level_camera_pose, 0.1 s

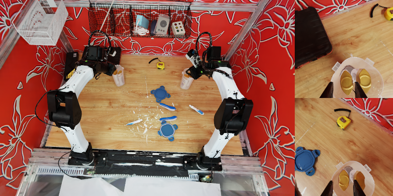R 249 728 581, -41 75 52, 78 -1 63, 30. L -204 752 618, 30 76 58, 89 -1 -45, 30. Camera 908, 1 88 48, 100 -1 0
R562682395459575552578499563030 L449688404530576558589499455030

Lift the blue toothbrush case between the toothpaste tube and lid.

R559678389459580545570496571031 L449685404529576558590499456029
